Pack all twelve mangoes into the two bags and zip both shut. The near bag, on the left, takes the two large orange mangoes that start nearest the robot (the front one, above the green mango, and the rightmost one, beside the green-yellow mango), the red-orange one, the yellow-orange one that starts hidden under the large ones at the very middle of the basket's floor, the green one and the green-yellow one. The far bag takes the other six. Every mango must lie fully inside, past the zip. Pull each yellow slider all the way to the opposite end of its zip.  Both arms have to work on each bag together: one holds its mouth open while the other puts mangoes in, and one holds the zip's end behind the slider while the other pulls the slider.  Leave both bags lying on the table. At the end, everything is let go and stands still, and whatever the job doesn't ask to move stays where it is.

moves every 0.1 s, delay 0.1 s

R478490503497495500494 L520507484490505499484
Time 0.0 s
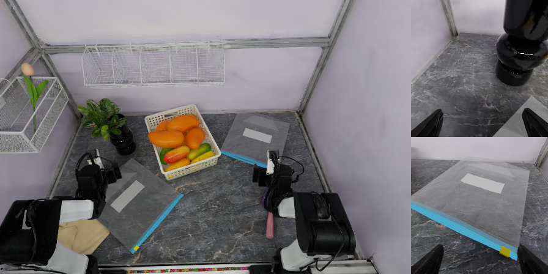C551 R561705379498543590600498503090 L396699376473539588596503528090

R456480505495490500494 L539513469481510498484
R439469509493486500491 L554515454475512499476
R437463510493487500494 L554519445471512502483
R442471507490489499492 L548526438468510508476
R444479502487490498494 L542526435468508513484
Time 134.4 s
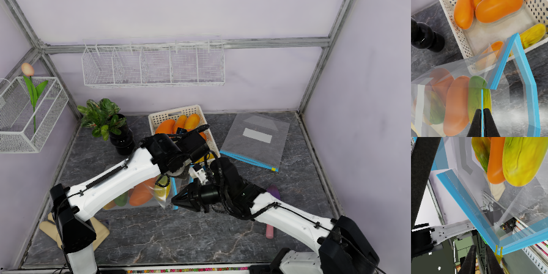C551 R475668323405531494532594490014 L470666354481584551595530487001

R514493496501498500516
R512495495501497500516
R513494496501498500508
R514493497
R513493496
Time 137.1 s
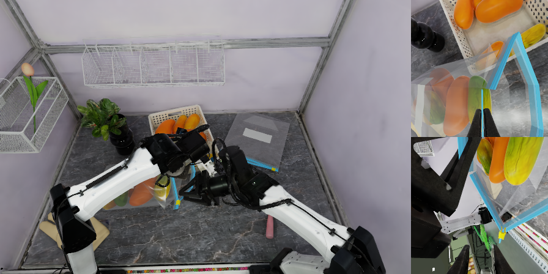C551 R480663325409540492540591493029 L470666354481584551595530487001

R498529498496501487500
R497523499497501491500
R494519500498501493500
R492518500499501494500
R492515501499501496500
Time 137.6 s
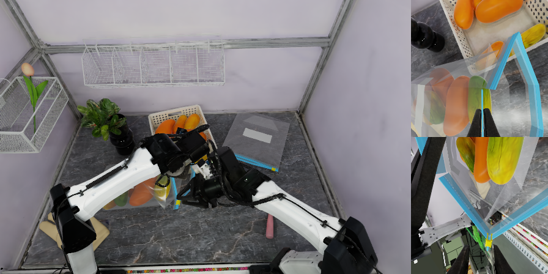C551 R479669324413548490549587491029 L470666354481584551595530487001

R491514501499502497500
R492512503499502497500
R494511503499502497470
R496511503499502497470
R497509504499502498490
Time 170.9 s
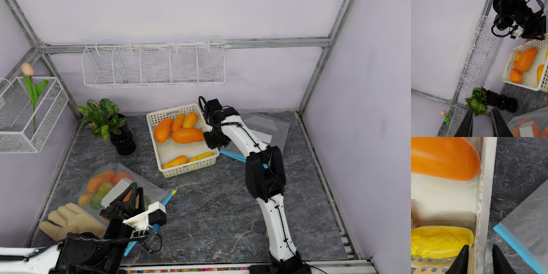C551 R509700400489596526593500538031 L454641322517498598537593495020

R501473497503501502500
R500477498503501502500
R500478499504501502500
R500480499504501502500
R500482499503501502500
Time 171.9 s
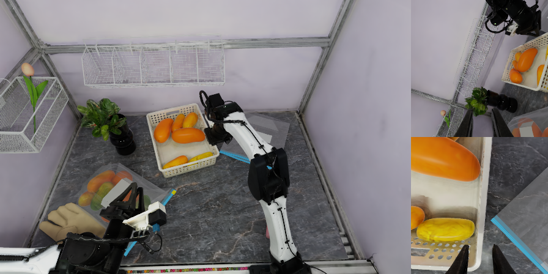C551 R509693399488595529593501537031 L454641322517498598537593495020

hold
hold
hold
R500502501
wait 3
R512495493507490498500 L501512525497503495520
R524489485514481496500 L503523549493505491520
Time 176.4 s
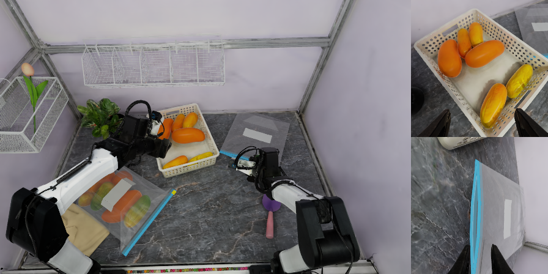C551 R543706380482565574525431568028 L458674385530569566591499459072

R491504526506502500500
R493500526507503501500
R494500523506502500500
R494502519505502500500
R494501516504502500500
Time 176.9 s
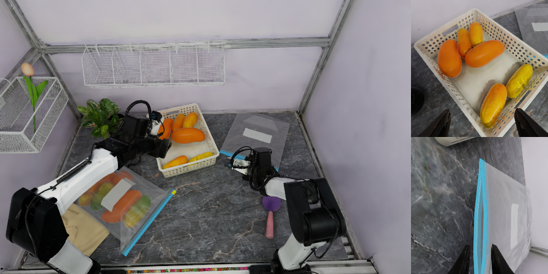C551 R541710386483564575526429566028 L458674385530569566591499459072

R495501515504502500500
R496501514504501500500
R496503513503501500500
R496504512
R497502511
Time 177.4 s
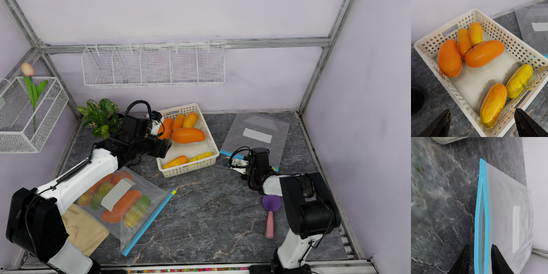C551 R540713388483563576526429565028 L458674385530569566591499459072

R497499510503501500500
R497497510503501500500
R497497509
R497498508
R497498508
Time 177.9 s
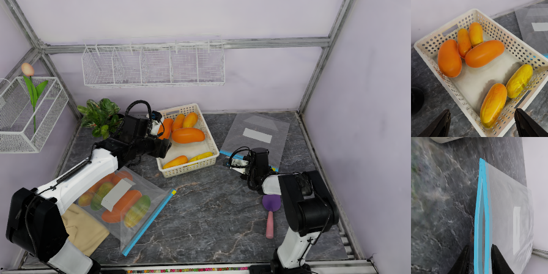C551 R540713389483562576527428564028 L458674385530569566591499459072

R498498506
R499499504
hold
hold
hold
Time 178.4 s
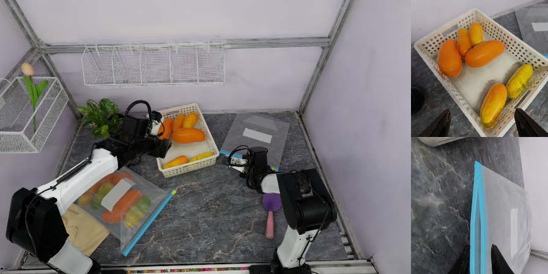C551 R540713390484561577527427563028 L458674385530569566591499459072

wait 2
R499502502
R499505504
R501505508
R504504510
R506500513
R507499513
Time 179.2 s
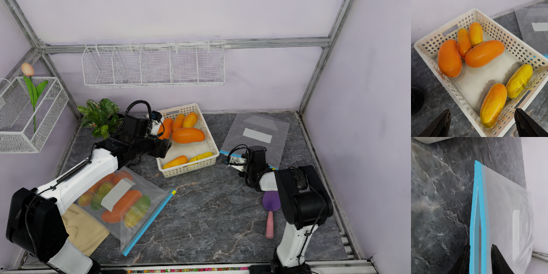C551 R539714394484561577527427563028 L458674385530569566591499459072

R509501513
R509505511
R505506505498498499472
R503505501498497499472
R501504498498497499491
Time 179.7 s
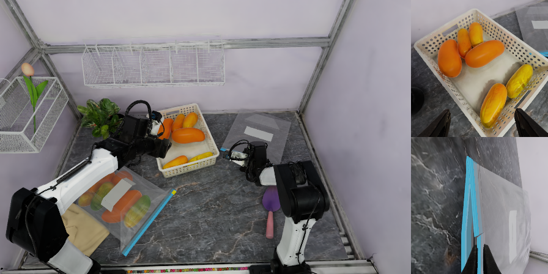C551 R541714399485560579528426562001 L458674385530569566591499459072

R501504497498497500500
R502504497
R502504497
R502497496
R500489495
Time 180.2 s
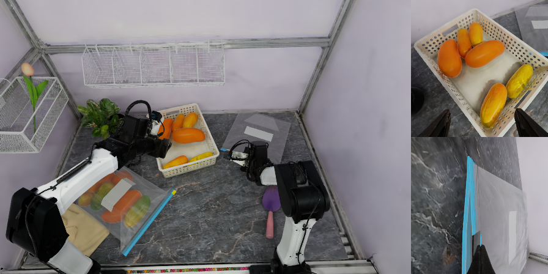C551 R542714398484561578527427563001 L458674385530569566591499459072

R499480495
R499469496
R499459497501499501499
R499457496
R499456493498498501499
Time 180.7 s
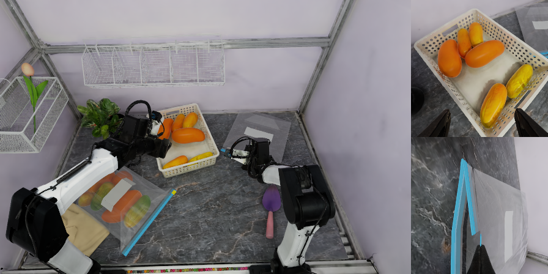C551 R541706398483562577526428564001 L458674385530569566591499459072

R500456490495497502499
R500454488493496502499
R500452486492496503499
R499452483490495503499
R498454480488494504499
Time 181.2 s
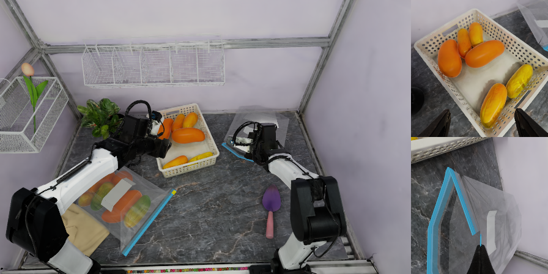C551 R541687398478564574526431568001 L458674385530569566591499459072

R498456478486494504499 L502506501494506506500
R498457476486494504499 L504512502487513512500
R498457474486493503499 L506515501481520516500
R497459473485493503499 L503521493475524519500
R497461474485493503499 L501528484471526519495
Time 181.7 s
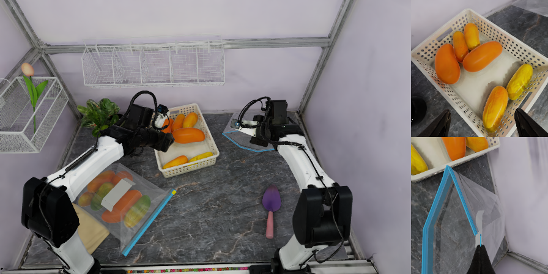C551 R542664395471569566524438575001 L461672391531577556585504447072

R497467475484493503499 L500531478468528518495
R497473475484494502499 L500543474466529515500
R498474474485495501499 L499553471465529513500
R497474474487495501499 L497562468466527511500
R498475475489496501499 L496564468468524508500
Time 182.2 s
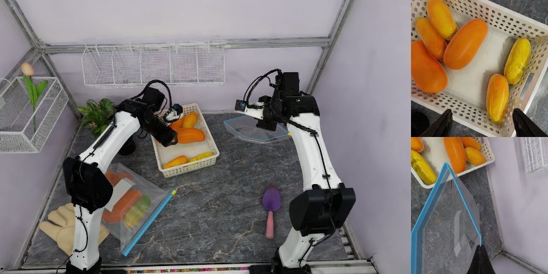C551 R541644392466573559520445581001 L464684394530593522564498423067

R498480477490497501499 L495544468475517505500
R499484479490498501499 L494522472483511503500
R499495482491498501499 L494504475489506501500
R499504484492499501499 L497497482493504500500
R499511486492499500499 L497497485494502500500
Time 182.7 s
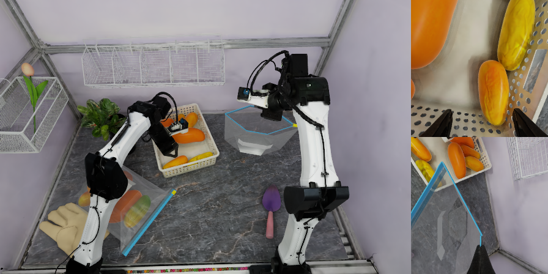C551 R541635389465575556519448583001 L464696390527596503554488417067

R499508490494499500499 L497497485494502500500
R499505492496499500499 L497497488495501500500
R499504494497499501499 L498497491496501500500
R499503496 L498497495
R499502497 L499497498
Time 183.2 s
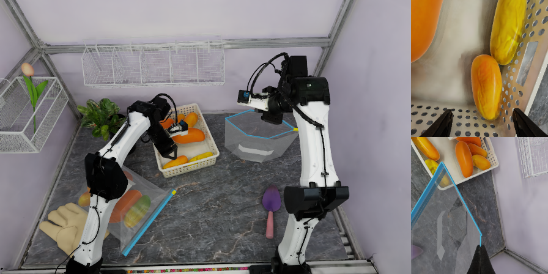C551 R541637387464577552519451585001 L463695387527596498552483416067

R500502498
hold
hold
R500498499
R500497499
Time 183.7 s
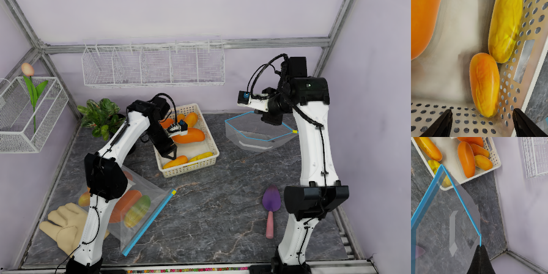C551 R541638387464578551519453586001 L463695386527596497552483416067

R500497499
R500497499
R500497499
R500497499
R500497499
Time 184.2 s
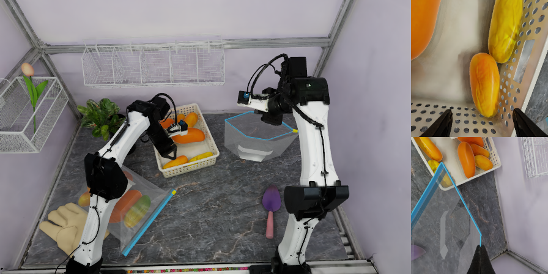C551 R541638387464578551519453586001 L463695386527596497552483416067

R500497499
R500497499
R500497499
R500498499
R500498500
